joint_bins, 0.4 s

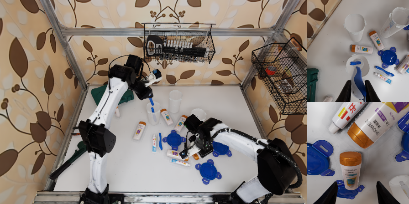R joints 36 91 61 -58 8 -83, 234 -163 66, 10 -9 -99, 87 49 4, 63. L joints -20 120 135 -78 22 35, 433 87 262, 28 -49 -83, -87 -50 0, 22. Camera -119 61 887, 63 1 -78, 0 -100 -1

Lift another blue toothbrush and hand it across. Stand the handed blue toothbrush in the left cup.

128 128 129 127 127 128 172 128 127 126 129 128 127 41
